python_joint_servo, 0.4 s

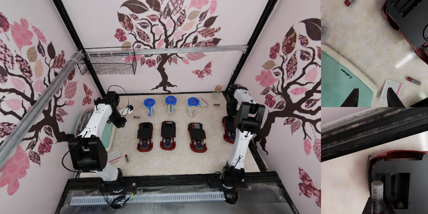R joints -16 130 111 -70 14 90, 416 -470 78, -5 -24 -97, -96 28 -2, 13. L joints 1 90 80 -71 1 46, 310 304 181, 18 0 -98, -70 -70 -13, 39. Camera -150 49 860, 65 0 -76, -3 -100 -3
right.servo_j([-0.284, 2.263, 1.938, -1.226, 0.252, 1.565])
right.gripper.move(0.013)
left.servo_j([0.018, 1.565, 1.403, -1.238, 0.011, 0.797])
left.gripper.move(0.039)

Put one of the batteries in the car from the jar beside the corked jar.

right.servo_j([-0.286, 2.255, 1.921, -1.229, 0.270, 1.561])
right.gripper.move(0.000)
